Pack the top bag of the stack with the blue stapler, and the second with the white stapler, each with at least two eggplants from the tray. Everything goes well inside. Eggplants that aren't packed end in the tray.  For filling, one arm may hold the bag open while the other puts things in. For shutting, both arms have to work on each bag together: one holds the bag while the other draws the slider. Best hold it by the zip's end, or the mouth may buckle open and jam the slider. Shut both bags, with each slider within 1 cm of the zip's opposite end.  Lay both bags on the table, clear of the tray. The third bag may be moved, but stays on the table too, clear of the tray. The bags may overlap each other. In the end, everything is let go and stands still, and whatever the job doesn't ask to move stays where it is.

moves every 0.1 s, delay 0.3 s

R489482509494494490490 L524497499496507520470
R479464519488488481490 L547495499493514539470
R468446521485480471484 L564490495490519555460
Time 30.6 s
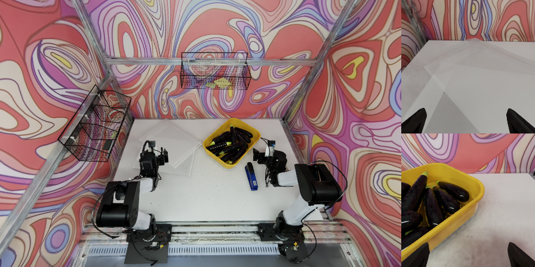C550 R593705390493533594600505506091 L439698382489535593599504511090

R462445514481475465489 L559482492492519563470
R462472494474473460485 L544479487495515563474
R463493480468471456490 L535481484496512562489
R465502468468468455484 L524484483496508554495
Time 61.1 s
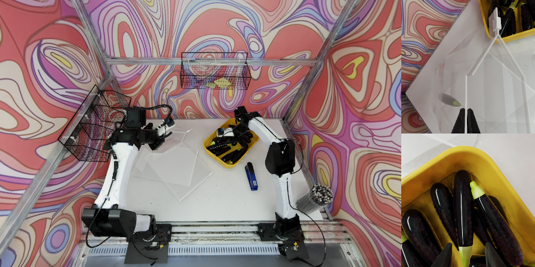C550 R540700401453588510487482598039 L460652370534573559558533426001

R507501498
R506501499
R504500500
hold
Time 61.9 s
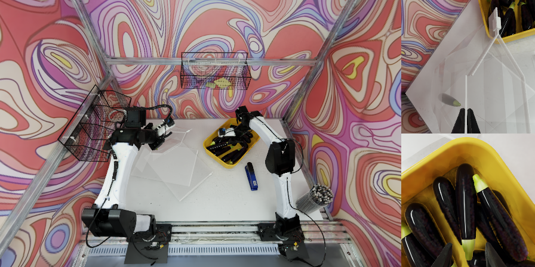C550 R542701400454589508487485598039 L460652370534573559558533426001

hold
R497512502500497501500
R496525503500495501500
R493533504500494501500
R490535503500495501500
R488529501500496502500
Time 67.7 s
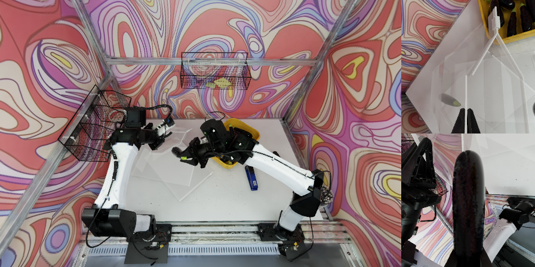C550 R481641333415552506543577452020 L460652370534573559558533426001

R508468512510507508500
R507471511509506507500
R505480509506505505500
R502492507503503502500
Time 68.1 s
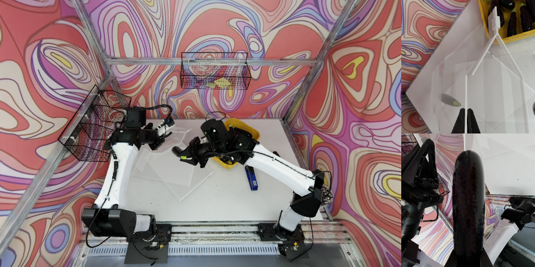C550 R481639334414550508541578452020 L460652370534573559558533426001

R499500505
R499502502
R499502501
R499502501
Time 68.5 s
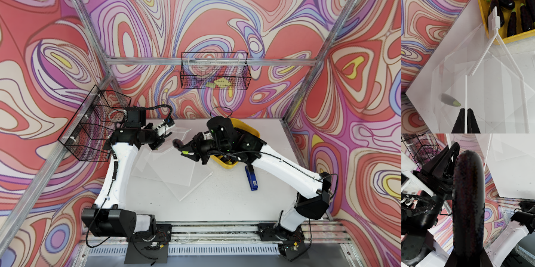C550 R482632335412544515534583456020 L460652370534573559558533426001

R499502500
R499502500
R499502500
R499502500
R499502500
R499502500
R499503500
R499503500
R500502500
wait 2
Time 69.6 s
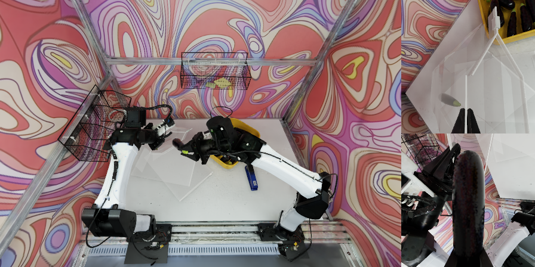C550 R482632336412544516534583456020 L460652370534573559558533426001

hold
R492507504
R484512508500502500500
R478518515499505501500
R476519519499509502500
R478518527499514504500
R481520532498517505500
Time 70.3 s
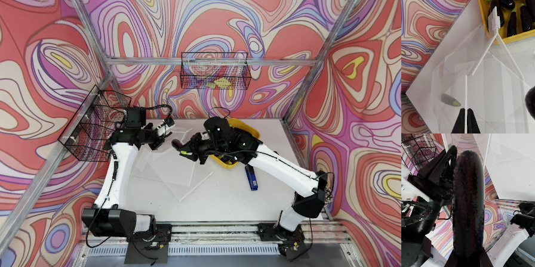C550 R480636337413546515535582455020 L460652370534573559558533426001

R483523536497518504500
R485523538496519504500
R489520538497518504500
R493517537497517505500
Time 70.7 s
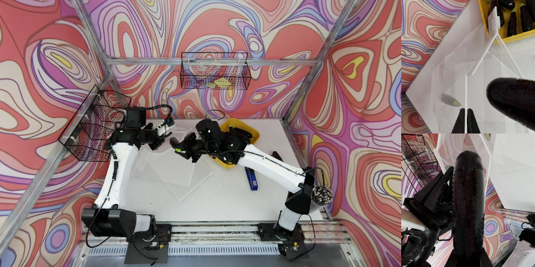C550 R474642345414545524529582451020 L460652370534573559558533426001

R497512533498515505500
R499510529498513504500
R499509521498510503500
R499507514498508502500
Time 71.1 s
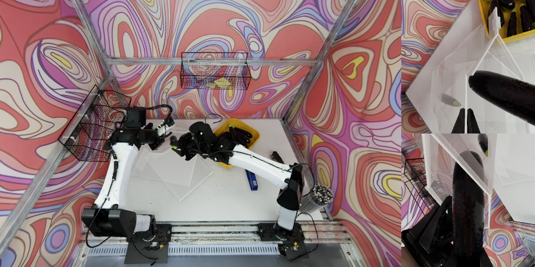C550 R470649355417544535521581445020 L460652370534573559558533426001

R500505510499506502500
R500502507499505502500
R500501506500504502500
R501502505499504501500
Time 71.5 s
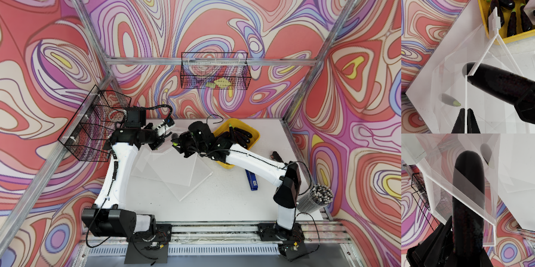C550 R469651360420544540515581443020 L460652370534573559558533426001

R501503505499503501522
R500504504499503501522
R500504503500502500512
R500505502
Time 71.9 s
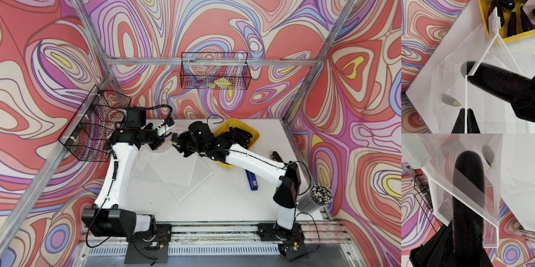C550 R469651361420543542513581443025 L460652370534573559558533426001

R500505500
R500504499
R500503499
hold
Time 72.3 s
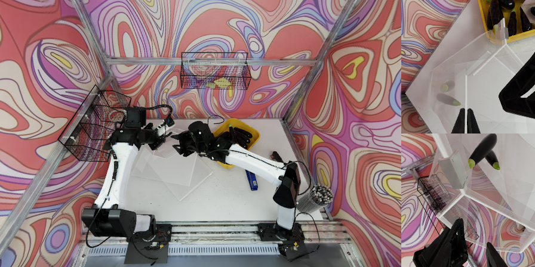C550 R469651362420542544511581443041 L460652370534573559558533426001

hold
hold
hold
hold
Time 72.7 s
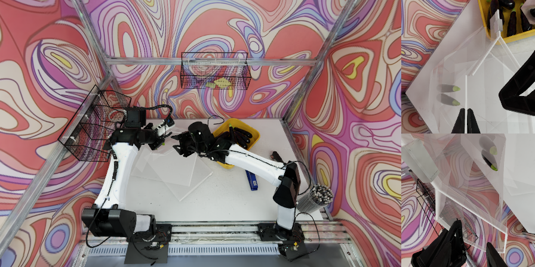C550 R470651362421542544511581442041 L460652370534573559558533426001

R508498493
R516497486
R529490482501500499500
R539470480505500500500
R550462486512500497500
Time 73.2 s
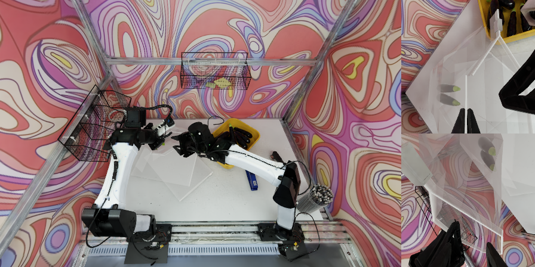C550 R470654362421544543513580441041 L460652370534573559558533426001

R558470492517500492500
R567494501520500483505
R572513507522500476505
R573523506523499472506
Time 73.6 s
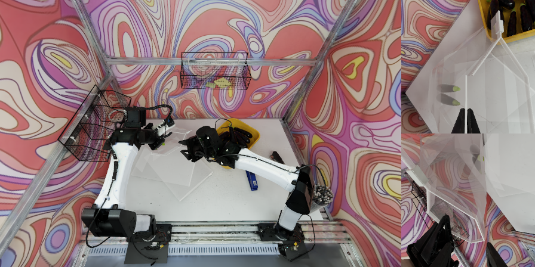C550 R481653356423546544516581444041 L460652370534573559558533426001

R572523504523497470500
R571521500523496470505
R571519498523495469500
R570523495521494468500
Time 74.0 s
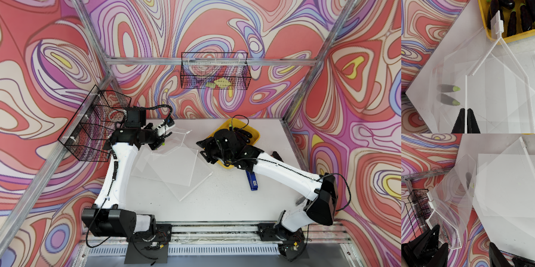C550 R502659358434553554534584458048 L460652370534573559558533426001

R569525494519493468500
R567528492517493467505
R566530489515492466505
R564531486514491466500
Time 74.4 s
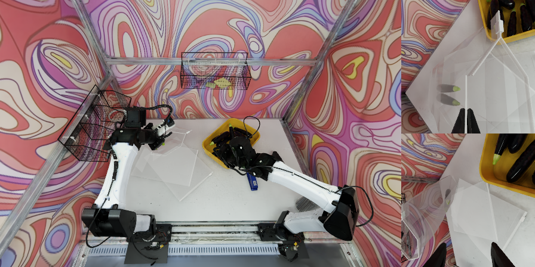C550 R524669357449560562560576475052 L460652370534573559558533426001

R564533485512491466500
R562534483510490465500
R560535482509490465500
R555534482507490467500
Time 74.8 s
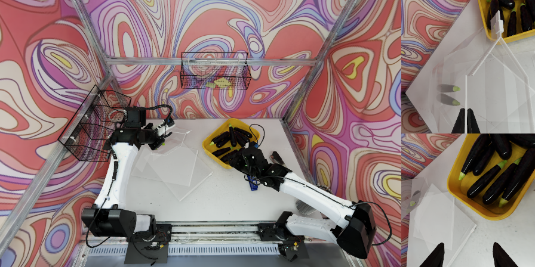C550 R544681354465566567582556488056 L460652370534573559558533426001

R551533482505490468500
R542527485504491472500
R535522486503492476500
R526515490502494482500
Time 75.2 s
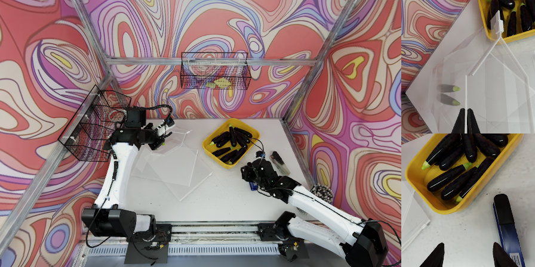C550 R563695348481570569596527498056 L460652370534573559558533426001

R520509493501496486500
R513503496501497491500
R509501497501498494500
R506499497501499496500
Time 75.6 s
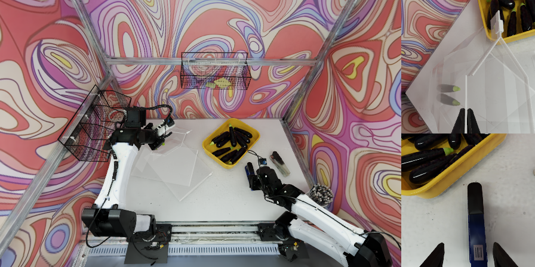C550 R572703344492572569600506506056 L460652370534573559558533426001

R505499498
R504499498
R504499498
R503499498
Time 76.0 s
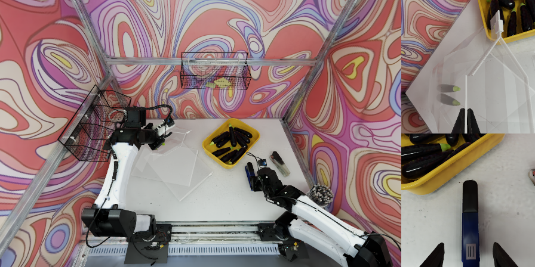C550 R574703343494572569600501508056 L460652370534573559558533426001

R502499498
R502500499
hold
hold
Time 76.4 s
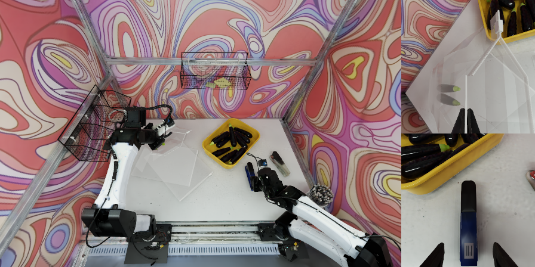C550 R575703343495571570600500508056 L460652370534573559558533426001

hold
R499517501
R499535501
R498543502
R495537506502499503500
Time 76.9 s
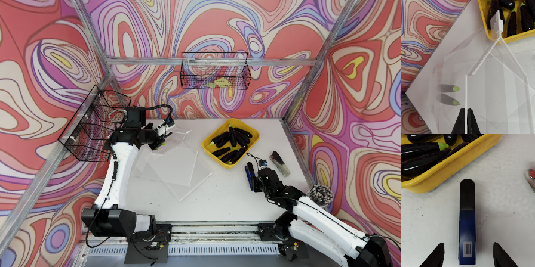C550 R575704343495572570600499508056 L460652370534573559558533426001

R492520511506499505500
R490509514507499506500
R488499513507499506500
R489494511506499506500
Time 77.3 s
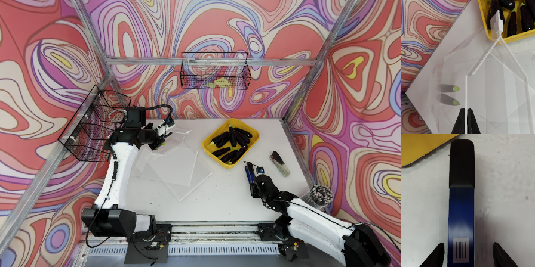C550 R578720340499576565600495508056 L460652370534573559558533426001

R491493508505499505492
R493496505503499504492
R494497503502499503484
R495498503501499503484
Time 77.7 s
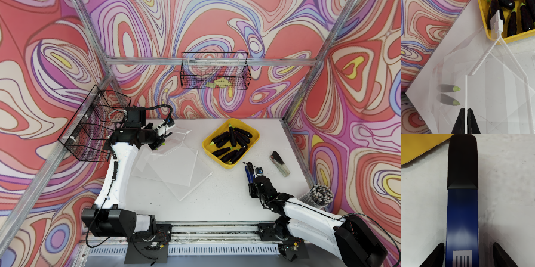C550 R577722342497573568600497508055 L460652370534573559558533426001

R495499502501499502484
R496499501500499502484
R497500500500499501484
R498501499499499501484
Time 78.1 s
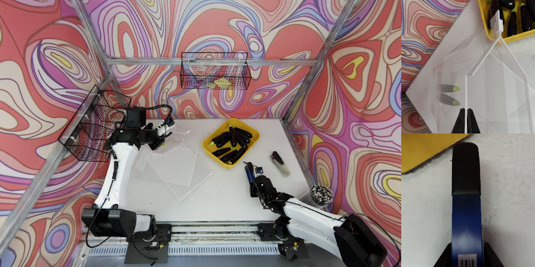C550 R576721343496572570600498508033 L460652370534573559558533426001

R498501499499499501492
R498501499499499501492
R499482498500500501492
R500465497
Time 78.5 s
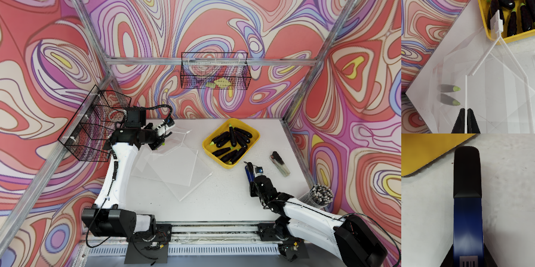C550 R575721343495571570600499508026 L460652370534573559558533426001

R501445497
R501431501
R498426501501502501490
R496430498499502502490
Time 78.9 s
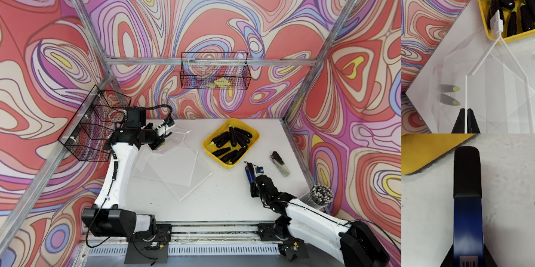C550 R575717342494573569600500509026 L460652370534573559558533426001

R484437497498502508490
R474442498498503514490
R458449498496503522490
R449452499495504527490
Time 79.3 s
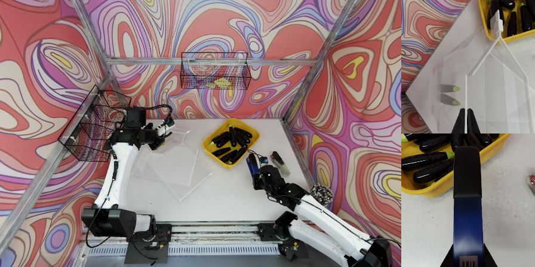C550 R572695343490571570599504510026 L460652370534573559558533426001

R443449499493506531490
R440446500492507534490
R439441501491508535490
R438440501490508536490
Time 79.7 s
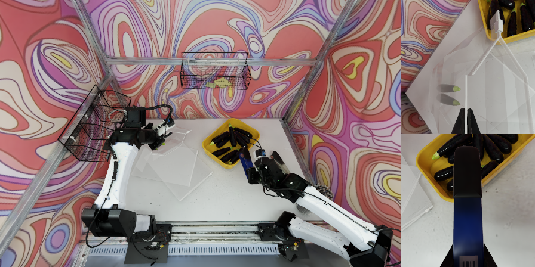C550 R559682342477573564597522510026 L460652370534573559558533426001

R437441500487508534490
R437441498486507534490
R436441497484505533490
R436442495483504532490
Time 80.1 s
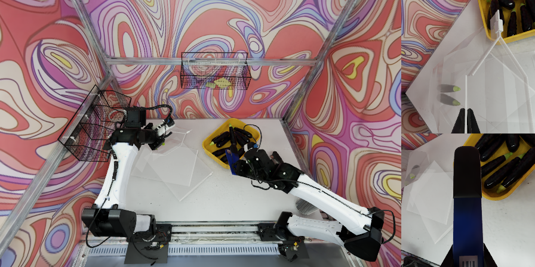C550 R539670342458572556587550501026 L460652370534573559558533426001

R435441493481502531490
R434441491480501530490
R435442489479499529490
R437444489478498527490
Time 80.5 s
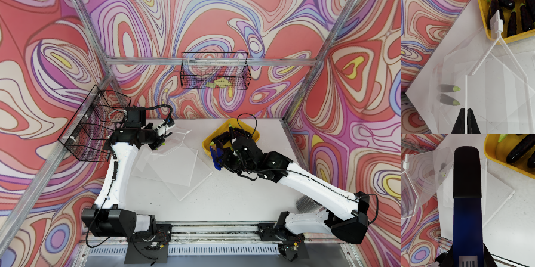C550 R519658341441567545570570486026 L460652370534573559558533426001

R443448489479497525490
R448451489480497523490
R459457490484497519490
R466459491487497517490
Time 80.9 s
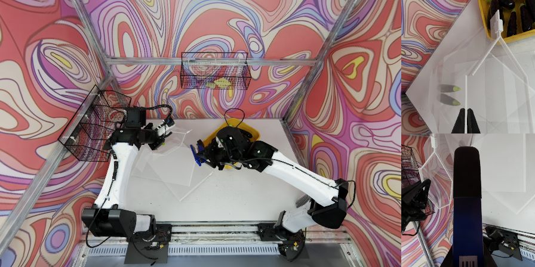C550 R498646339426561530552579468026 L460652370534573559558533426001

R477464493492497514490
R485468495496498511490
R491472496499498509490
R494473497502499508490
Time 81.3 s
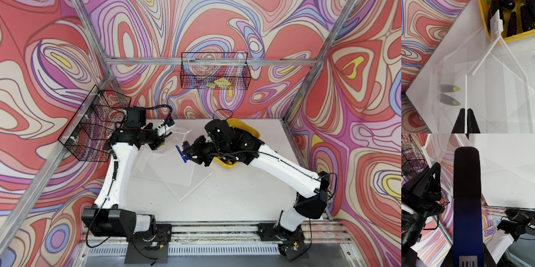C550 R485641337418555517542578453026 L460652370534573559558533426001

R496475498503499507490
R496475498504500507490
R496476498504499507490
R496476499504499507490
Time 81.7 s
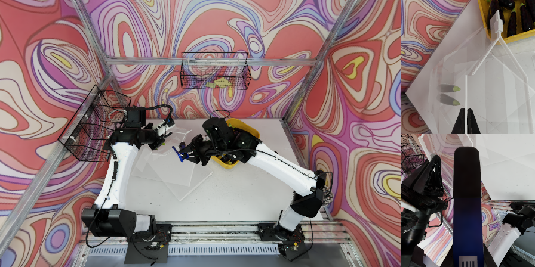C550 R483639337416553514540576449026 L460652370534573559558533426001

R497478499504500506490
R497483500503500505490
R498489500502500504490
R499494501
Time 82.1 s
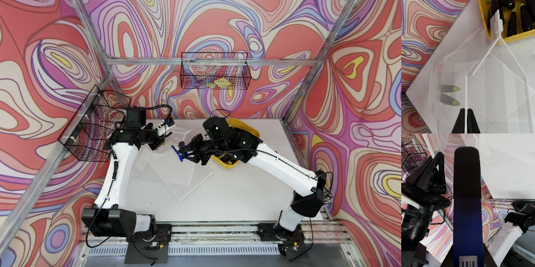C550 R483637336415551514539577450026 L460652370534573559558533426001

R500497501
R501498501
hold
hold
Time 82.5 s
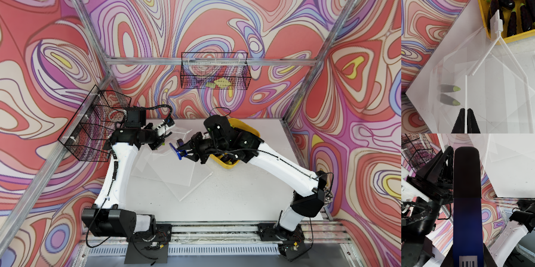C550 R482633336413548515536580452026 L460652370534573559558533426001

R502501500
R502501500
R502501500
R502501500
R502501500
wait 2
R502498499
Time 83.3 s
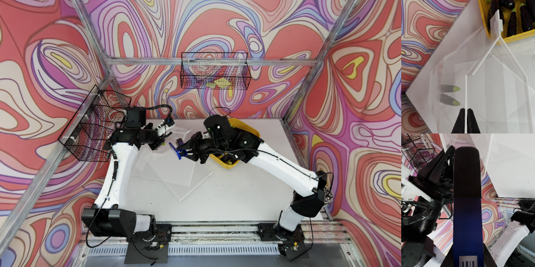C550 R481633336413547515536580452026 L460652370534573559558533426001

R501498499
R501498499
hold
hold
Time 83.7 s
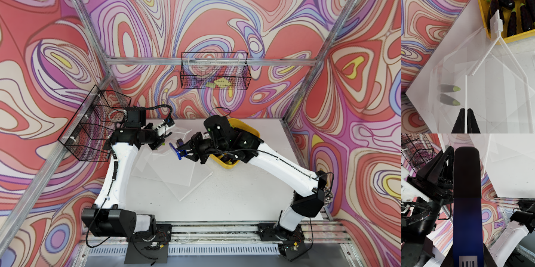C550 R482633336413548515536580452026 L460652370534573559558533426001

hold
R493507506
R487512512500502500490
R481520520500505500490
R475529526500508500490
R472540534499512500490
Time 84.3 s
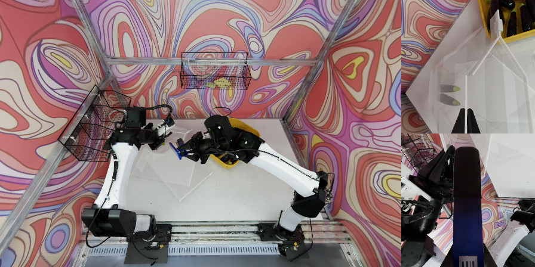C550 R482633336413547515535580452026 L460652370534573559558533426001

R473546539499516500490
R476543543499518501490
R479536545500519503490
R482529544501518504490
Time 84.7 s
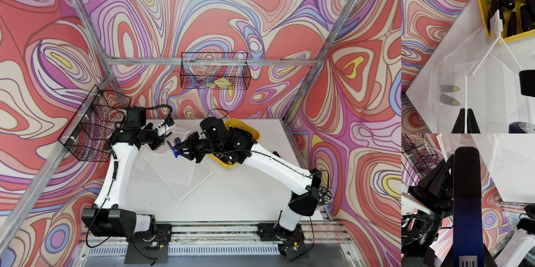C550 R477638341413545520531581450026 L460652370534573559558533426001

R485527542502517504490
R489524538501515503490
R492523536501514502490
R494520530501511501490
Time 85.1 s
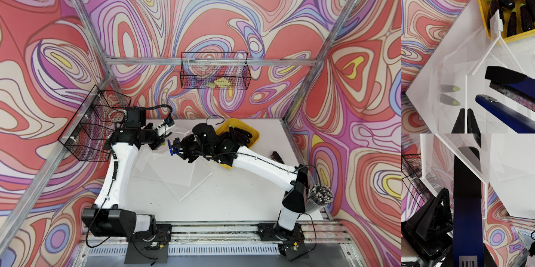C550 R472649351416545532522580445026 L460652370534573559558533426001

R495518524501509500490
R497516518500507500490
R497516515500505499490
R498516513500504498490
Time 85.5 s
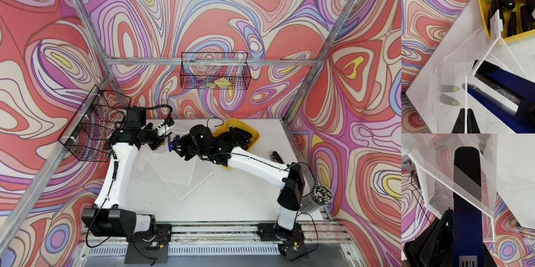C550 R470652357418541540514582444026 L460652370534573559558533426001

R498516512500504498490
R498516512500504498524
R498517512500504497524
R498517510499503497516
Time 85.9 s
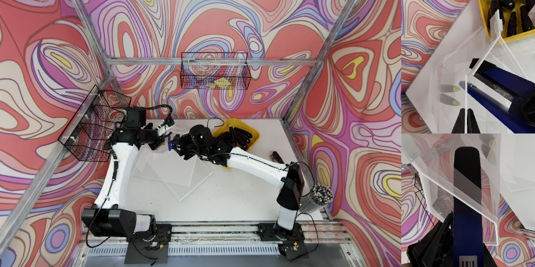C550 R470652359418540542511582444026 L460652370534573559558533426001

R500520507498502495500
R501519503497501495500 L499496503
R501513499497500496500 L501494503503501499499
R502509497498500497500 L501494503503500499499
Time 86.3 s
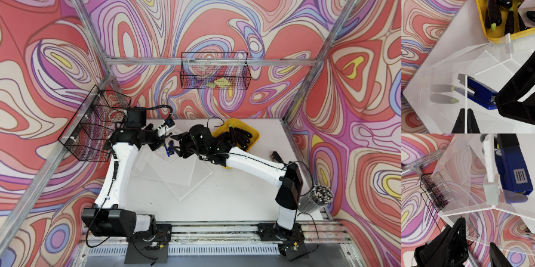C550 R469652361419537545508583446048 L460654370534575557558532425001

R502507497498500497500 L501495503503500499499
R501506498498500497500 L501495502
R501505498 L501496501
R500502498 L501497500
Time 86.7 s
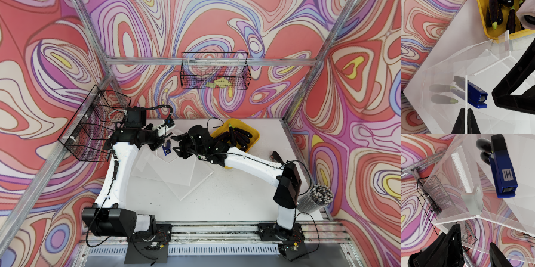C550 R469654362420539545509583445048 L460654370533575558558532425001

R499498499 L501498499
R498497499 L501498499
R498496499 L500498498
R498496500 L500499498
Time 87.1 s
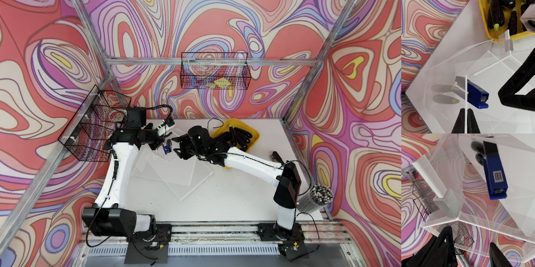C550 R470657362421543545512581443048 L460653371533574559558533426001

R499496500
R499497500
hold
hold
